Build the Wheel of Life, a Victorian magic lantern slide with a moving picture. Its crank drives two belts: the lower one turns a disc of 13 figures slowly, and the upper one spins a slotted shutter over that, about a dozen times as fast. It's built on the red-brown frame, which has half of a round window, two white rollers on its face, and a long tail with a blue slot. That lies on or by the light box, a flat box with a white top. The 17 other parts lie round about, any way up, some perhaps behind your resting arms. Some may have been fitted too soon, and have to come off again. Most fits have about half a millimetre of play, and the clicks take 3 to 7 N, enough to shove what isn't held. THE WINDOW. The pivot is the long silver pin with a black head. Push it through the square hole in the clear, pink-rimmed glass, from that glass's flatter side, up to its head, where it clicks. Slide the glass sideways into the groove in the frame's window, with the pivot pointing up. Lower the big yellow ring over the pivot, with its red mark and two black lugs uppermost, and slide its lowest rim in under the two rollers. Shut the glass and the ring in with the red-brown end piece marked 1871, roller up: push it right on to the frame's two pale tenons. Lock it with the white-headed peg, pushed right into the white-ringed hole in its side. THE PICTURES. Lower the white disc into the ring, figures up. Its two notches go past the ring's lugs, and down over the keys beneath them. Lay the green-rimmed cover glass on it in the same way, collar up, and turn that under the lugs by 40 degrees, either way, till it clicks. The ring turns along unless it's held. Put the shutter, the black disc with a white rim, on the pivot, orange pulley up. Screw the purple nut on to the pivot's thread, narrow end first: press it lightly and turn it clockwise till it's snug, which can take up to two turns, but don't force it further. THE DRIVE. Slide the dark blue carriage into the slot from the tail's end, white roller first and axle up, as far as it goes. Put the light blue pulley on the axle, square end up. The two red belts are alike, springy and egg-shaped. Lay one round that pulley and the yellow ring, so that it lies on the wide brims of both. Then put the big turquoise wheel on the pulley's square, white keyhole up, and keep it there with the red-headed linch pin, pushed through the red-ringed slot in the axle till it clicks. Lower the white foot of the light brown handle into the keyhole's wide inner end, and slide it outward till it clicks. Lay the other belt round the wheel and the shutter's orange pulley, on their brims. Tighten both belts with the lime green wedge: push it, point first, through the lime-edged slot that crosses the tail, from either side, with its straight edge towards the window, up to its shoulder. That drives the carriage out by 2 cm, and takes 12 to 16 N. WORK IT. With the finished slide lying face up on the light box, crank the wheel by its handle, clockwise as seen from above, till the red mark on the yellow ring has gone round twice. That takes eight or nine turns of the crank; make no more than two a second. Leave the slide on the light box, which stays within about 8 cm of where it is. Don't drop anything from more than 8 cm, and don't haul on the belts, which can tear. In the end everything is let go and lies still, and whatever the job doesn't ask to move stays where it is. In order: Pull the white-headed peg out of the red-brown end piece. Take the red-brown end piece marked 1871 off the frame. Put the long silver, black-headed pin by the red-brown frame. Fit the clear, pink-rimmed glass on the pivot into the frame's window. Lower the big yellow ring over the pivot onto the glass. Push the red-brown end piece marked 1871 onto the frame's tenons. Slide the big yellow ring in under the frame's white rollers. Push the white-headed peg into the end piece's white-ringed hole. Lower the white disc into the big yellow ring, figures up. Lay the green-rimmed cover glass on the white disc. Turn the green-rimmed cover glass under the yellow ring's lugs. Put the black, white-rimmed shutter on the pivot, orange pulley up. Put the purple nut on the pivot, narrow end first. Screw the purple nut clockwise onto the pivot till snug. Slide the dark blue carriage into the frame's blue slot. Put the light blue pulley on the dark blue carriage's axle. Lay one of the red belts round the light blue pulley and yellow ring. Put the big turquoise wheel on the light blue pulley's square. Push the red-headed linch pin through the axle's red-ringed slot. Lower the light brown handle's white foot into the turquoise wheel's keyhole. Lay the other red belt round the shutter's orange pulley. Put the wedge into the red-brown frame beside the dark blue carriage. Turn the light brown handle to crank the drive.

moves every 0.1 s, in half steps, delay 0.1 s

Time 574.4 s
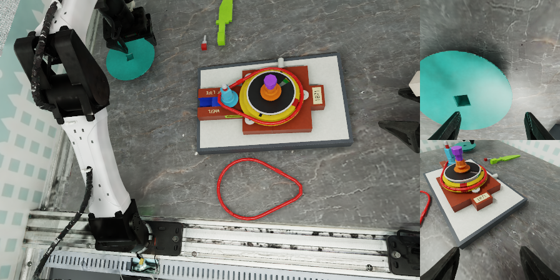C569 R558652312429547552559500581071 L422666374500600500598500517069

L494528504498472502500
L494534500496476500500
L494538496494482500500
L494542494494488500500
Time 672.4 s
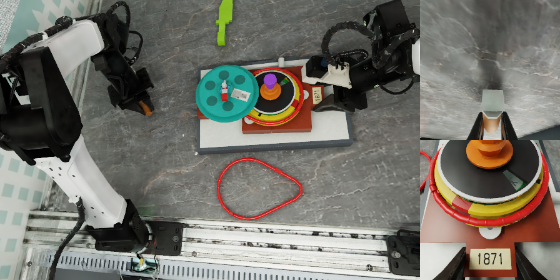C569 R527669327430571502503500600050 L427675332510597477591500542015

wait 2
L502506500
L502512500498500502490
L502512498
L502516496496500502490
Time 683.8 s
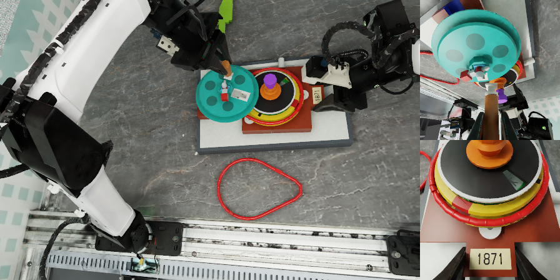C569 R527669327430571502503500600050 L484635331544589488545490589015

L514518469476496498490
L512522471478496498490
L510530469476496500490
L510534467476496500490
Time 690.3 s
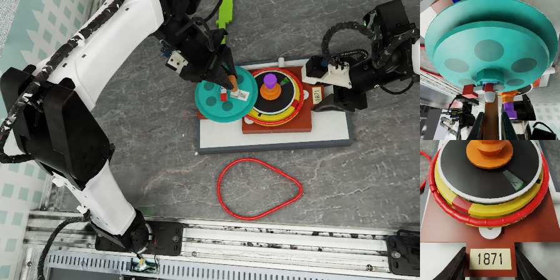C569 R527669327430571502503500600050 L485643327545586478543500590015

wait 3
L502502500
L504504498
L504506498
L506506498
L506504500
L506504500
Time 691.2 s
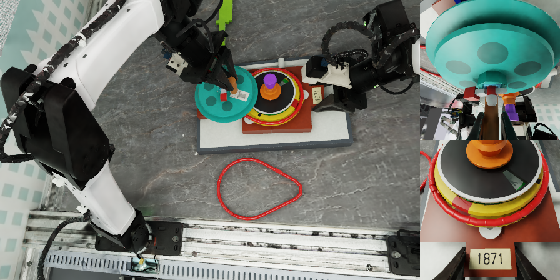C569 R527669327430571502503500600050 L485644327546586478543501590015

L504504500
L504504500
L504502502
L504500502
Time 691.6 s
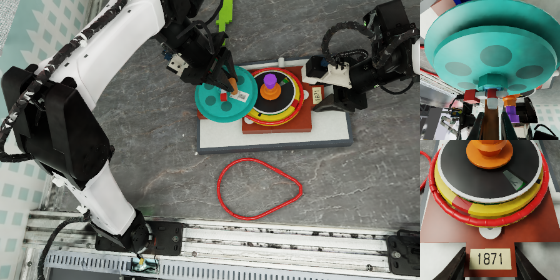C569 R527669327430571502503500600050 L485645327546586477543501590015

L504500502
L504500502
L504500502
L504498502
hold
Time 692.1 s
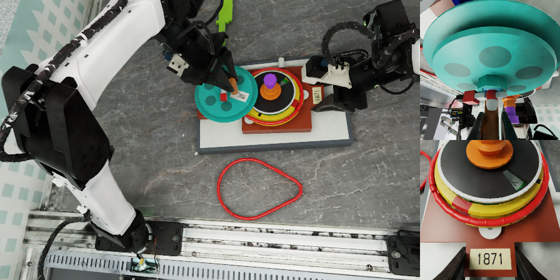C569 R527669327430571502503500600050 L485645327546586478542501591015

hold
hold
hold
hold
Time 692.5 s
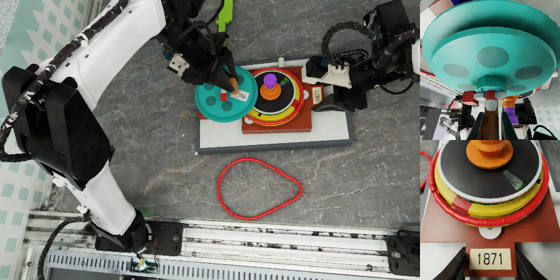C569 R527669327430571502503500600050 L485645327545586478542501591015

hold
L500500502
L500504504
L498506502
L498510502502500500490
L496512500
L496510500
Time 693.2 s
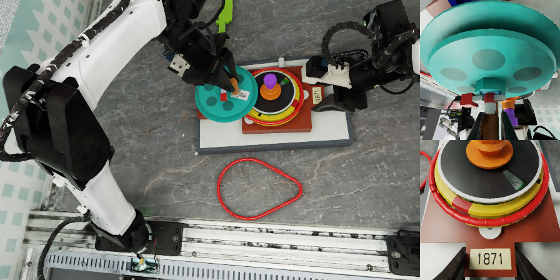C569 R527669327430571502503500600050 L485646327545586478542501591015

L496508498
L498508498
L502508496
L504510496
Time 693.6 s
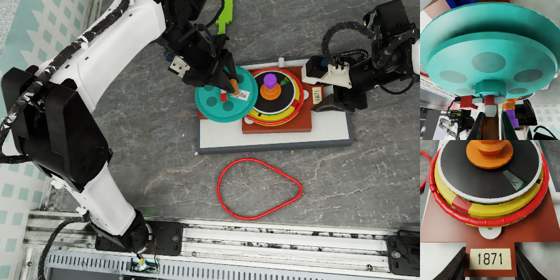C569 R527669327430571502503500600050 L485646327546586479542499591015

L506510494
L508510493
L506510494
L504508494
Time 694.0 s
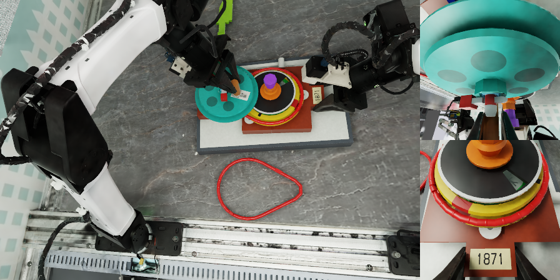C569 R527669327430571502503500600050 L486646327546586480542499591015

L500508496
L498510496
L500508496
L500510496
L498508496
L498508496
L500508496
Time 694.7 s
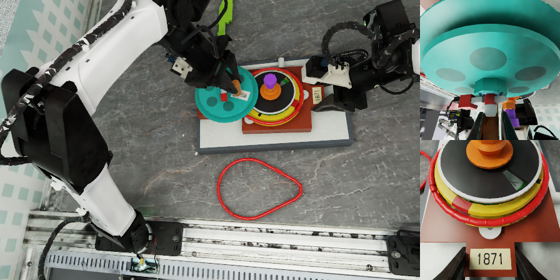C569 R527669327430571502503500600050 L486646326546586480542499591015

L500508496
L504506496496500500490
L512506495494498498490
L516504493494498498490
L519504491494500496490
L519502491494500494490
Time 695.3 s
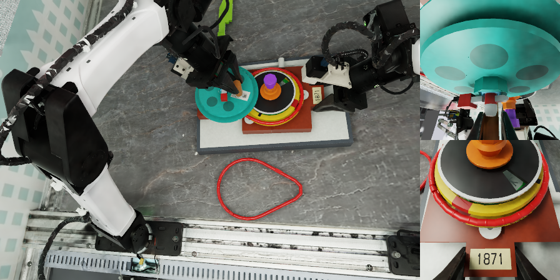C569 R527669327430571502503500600050 L487646326546587480541499591015

L523500488494500494490
L527500486493502492490
L531498484493502490490
L535498484493502488490
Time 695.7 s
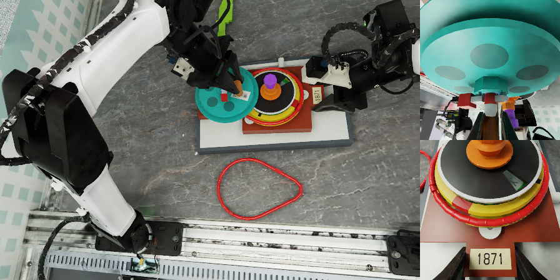C569 R527669327430571502503500600050 L487646326546587481540500592015

L539496481493504488490
L543496479493504486490
L547496479493504484490
L535496484493502486490
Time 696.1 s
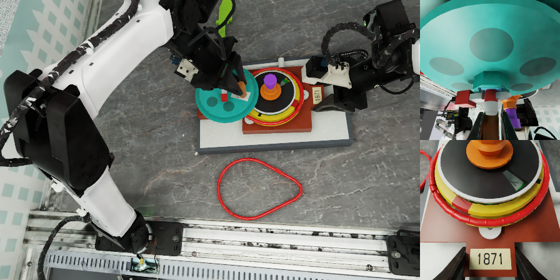C569 R527669327430571502503500600050 L490646325546587480540499592015

L527496488493502486490
L527494488493502486490
L527494486493504486490
L527494486493504486490
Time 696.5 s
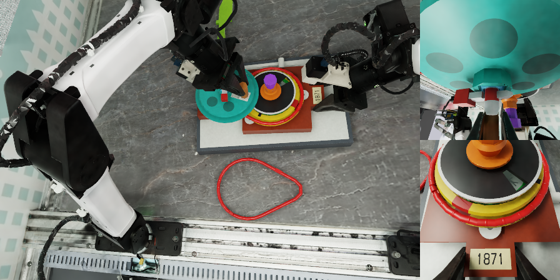C569 R527669327430571502503500600050 L490646325546587481539499592015

L527496486493504486490
L527494488493504486490
L527494488493504486490
L521496491493502490490
L516496493495502492490
L510498497496502494490
L510498497496502494490
L506498500498500496490
L500498504
L496500504500498498490
L496500504
L498500504
L498500504
L498500504
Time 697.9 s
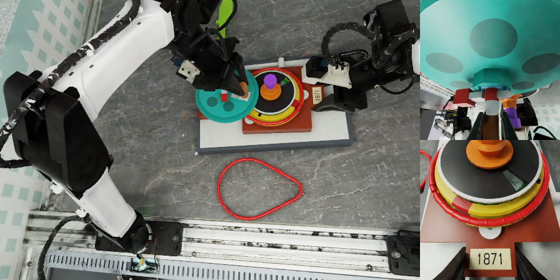C569 R527669327430571502503500600050 L490646325546587481539499592015

L498500504
hold
hold
L500500502498500500514
L500500500498500500512
L500500500498500500510
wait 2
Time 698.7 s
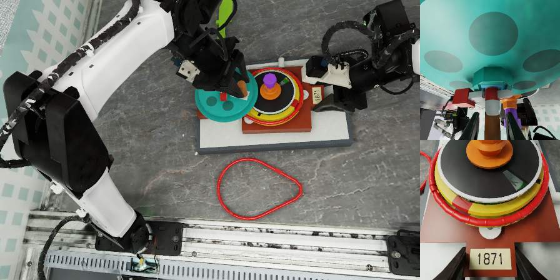C569 R527669327430571502504500600050 L490646325546587481539499592026

hold
L500482500
L500464500
L502444502
L502434504
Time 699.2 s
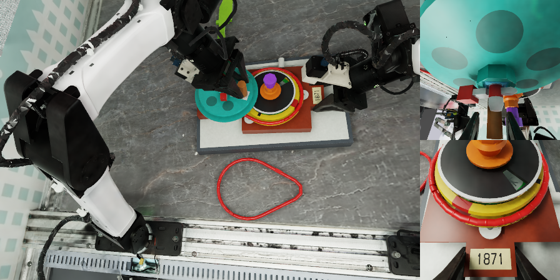C569 R527669327430571502504500600050 L490644325546587480539500592026

L502452500
L500474496
L498492494
L498494498
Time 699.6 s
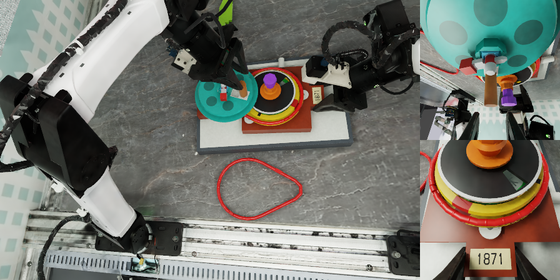C569 R527669327430571502504500600050 L490638325546587481539500592026

L500494500
L502494502
L502494504
L502494504
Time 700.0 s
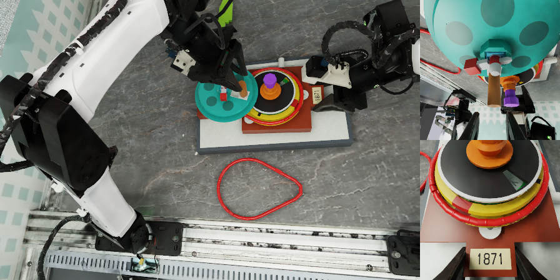C569 R527669327430571502504500600050 L490638325546587480539501592026

L502496504
hold
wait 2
L499486488504514502500
L497474478508526503500
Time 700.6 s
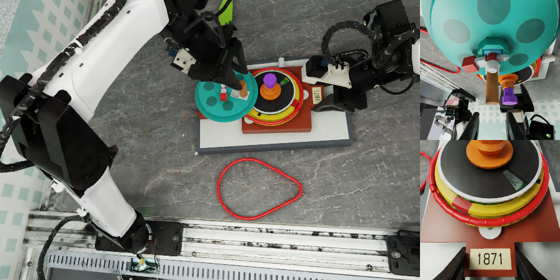C569 R527669327430571502504500600050 L490637325546586480539500592026

L502478470516538505500
L504492464522544506500
L505504456523550508500
L503504454525550508500
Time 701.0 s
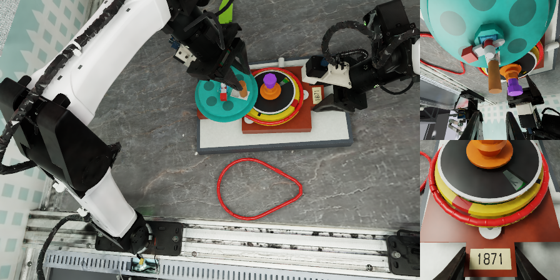C569 R527669327430571502504500600050 L492635322543588479555493583026

L497504452525550508500
L495504450527548508500
L495500452526550506500
L497500456528550506500
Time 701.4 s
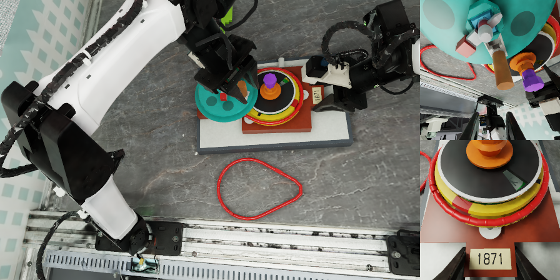C569 R527669327430571502504500600050 L494636315535590476573489567026

L497504460528550504500
L497508458526550504500
L497510462526550504500
L500508464528550502500
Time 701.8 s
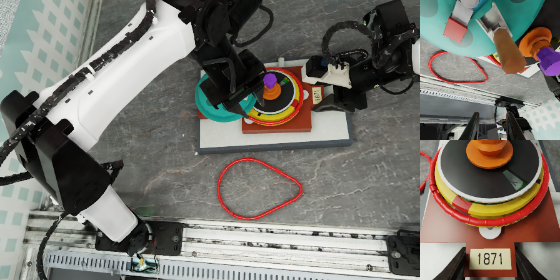C569 R527669327430571502504500600050 L496638308529593476587485547026

L500510466528550502500
L500510466528550502500
L502512468528550502500
L502514470526550502500
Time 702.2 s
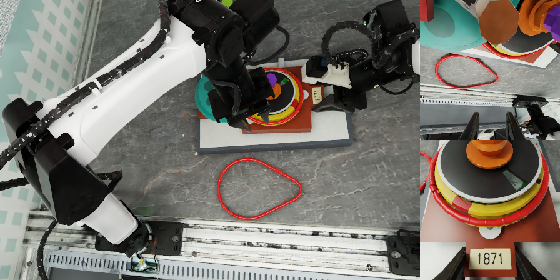C569 R527669327430571502504500600050 L497641302522595477596483523026

L500514470526550500500
L500514472526552500500
L500512472526552500500
L502512472526552500500
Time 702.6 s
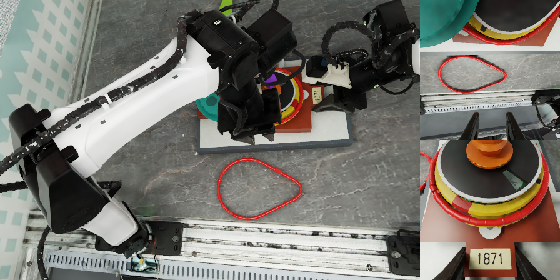C569 R527669327430571502504500600050 L499644296516596478599483498026

L502514472526552498500
L500516472526552498500
L502516474526552498500
L504516476526552498500
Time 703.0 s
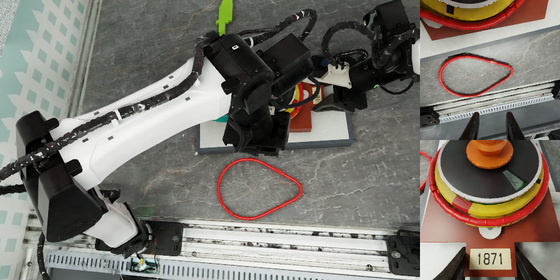C569 R527669327430571502503500600050 L501648289511598481595484473026

L506518478526550498500
L504520478526550498500
L504520478524550498500
L504520478524550498500
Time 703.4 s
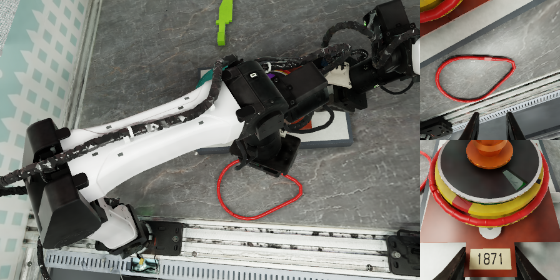C569 R527669327430571502503500600050 L502652283506599485586487450026

L504522478522550497500
L504526476522548499500
L502528476522548499500
L506528476522548499500
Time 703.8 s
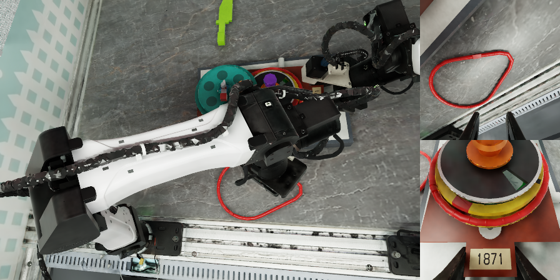C569 R527669327430571502503500600050 L504656277502599488572490431026

L505528480520546499500
L505526486520540499500
L501526490518534499500
L500520498516524499500
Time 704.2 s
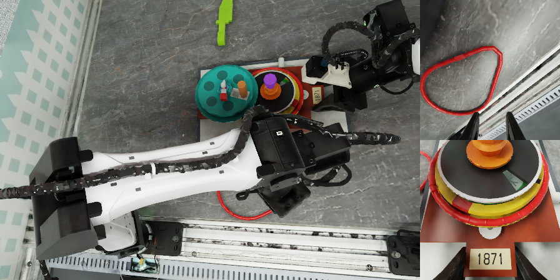C569 R527669327430571502503500600050 L505659272501600492556493418026

L498518500514522501500
L500518502514520501500
L498522498514522501500
L498524496514522501500
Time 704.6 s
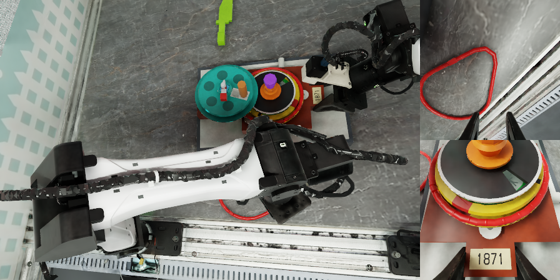C569 R527669327430571502503500600050 L506661270501600495549495413026

L496526496512522503500
L498522498512518503500
L496520502512512501500
L494516506512508501500
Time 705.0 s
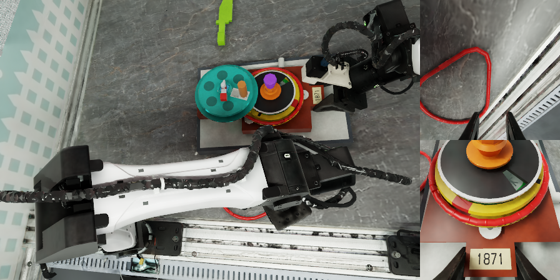C569 R527669327430571502503500600050 L506662269501600496542496409026

L493514509510506501500
L495510510510506501500
L495510508510506501500
L495510508510504501500
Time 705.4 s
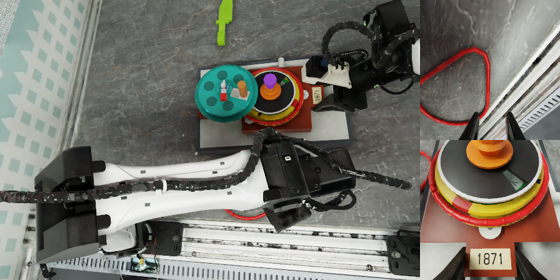C569 R527669327430571502503500600050 L506663269500600497541497409026

L494508506508504501500
L498504504506502500500
hold
hold
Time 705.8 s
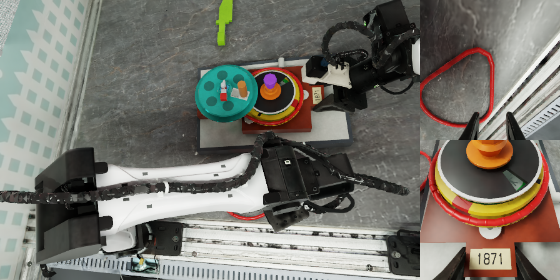C569 R527669327430571502503500600050 L505664270499600500540501408026

hold
hold
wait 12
L500520500
L502538500
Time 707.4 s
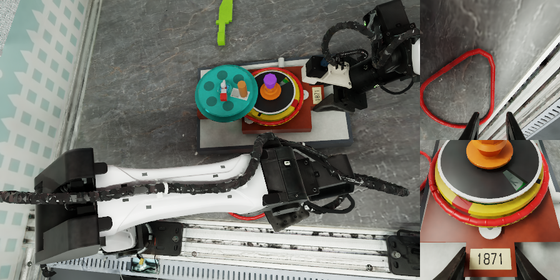C569 R527669327430571502503500600050 L505665270500600501540501408026

L504548500
L510544501
L512544501
L508546499
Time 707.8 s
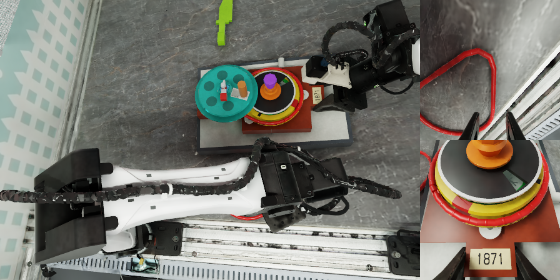C569 R527669327430571502503500600050 L505669270501600501539501408026

L506544500
L504542500
L506538500
L504538500
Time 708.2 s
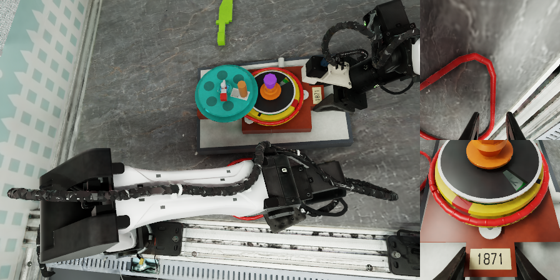C569 R527669327430571502503500600050 L505673269502600501539500408026

L502538500
L502534500
L500528500
L502524500
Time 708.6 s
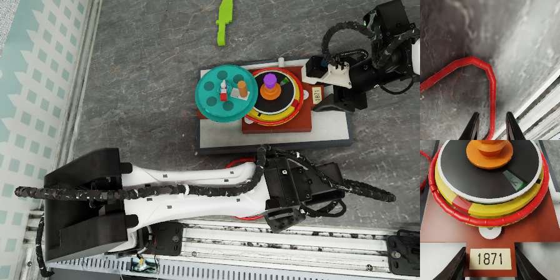C569 R527669327430571502503500600050 L505675269502600501539500408026

L500522500498498506500
L498522500496498506500
L498520500496498506500
L500514500
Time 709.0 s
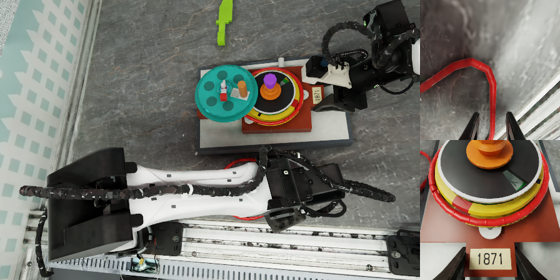C569 R527669327430571502503500600050 L505677269500600501539501408026

L504506502
L506500502
L506498502
L506496502
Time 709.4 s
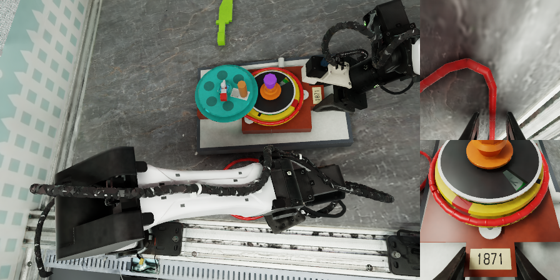C569 R527669327430571502503500600050 L504678269499600500539500408026

L506496502
L506496502
L504498500
hold
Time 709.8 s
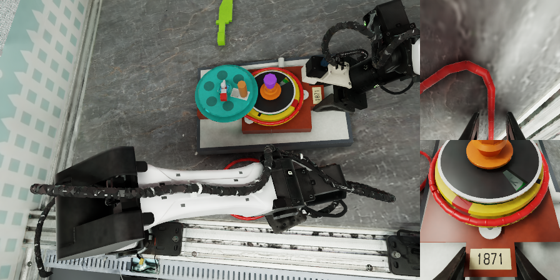C569 R527669327430571502503500600050 L505678269500600500539500408026

hold
hold
L498500500502500500474
L498500500502500500474
L498500500500500500490
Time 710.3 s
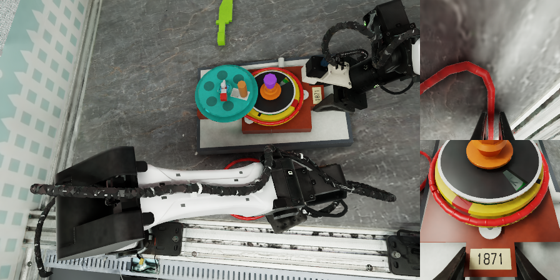C569 R527669327430571502503500600050 L505678269500600500540500408006

L498500502500500500495
L498500502500500500495
L498500500500502500495
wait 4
L482472499501502508495
L462444497499504516495
L459408513497504516495
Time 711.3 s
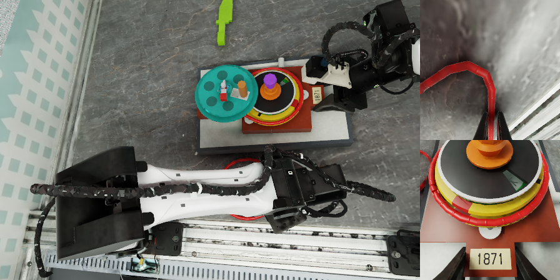C569 R527669327430571502503500600050 L503677269496600499539501408006

L464378529499504512495
L471360548498502504495
L470358556
L470366564498502504495
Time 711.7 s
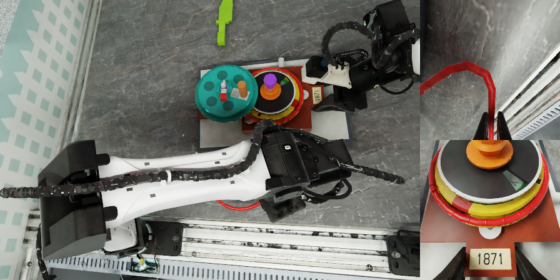C569 R527669327430571502503500600050 L503658276496600499540500408006

L472372566500502502495
L473382580502502500495
L474394590502502498495
L474422588504504498495
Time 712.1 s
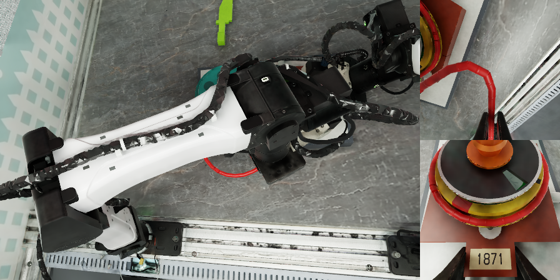C569 R527669327430571502503500600050 L503638290503600501543500410006

L474450582504504498495
L475470572504506500495
L483480547504506500495
L489496551500506502495
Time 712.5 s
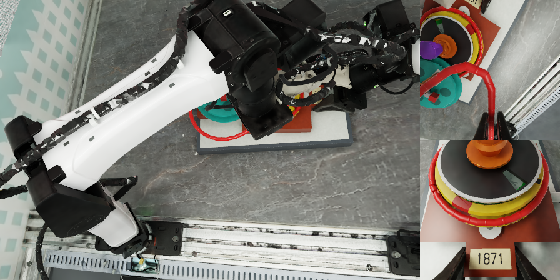C569 R527669327430571502503500600050 L500631304506600504544501410006

L489510551498506506495
L492518557496506506495
L490518553496504506495
L493510539496504504495
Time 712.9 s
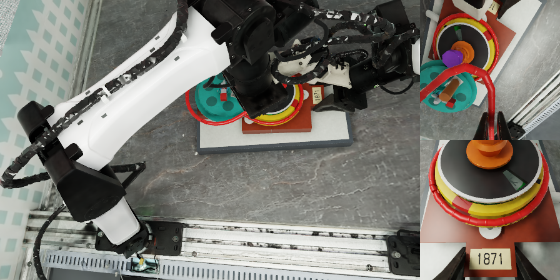C569 R527669327430571502503500600050 L498634312503600503544501410006

L496506526498504504495
L497508518498504504495
L495512514496504504495
L495514516
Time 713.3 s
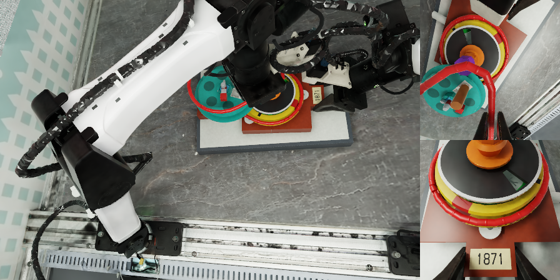C569 R527669327430571502503500600050 L498636315502600501542501409006

L495512516
L497510516498502502495
L499510516
L501510514
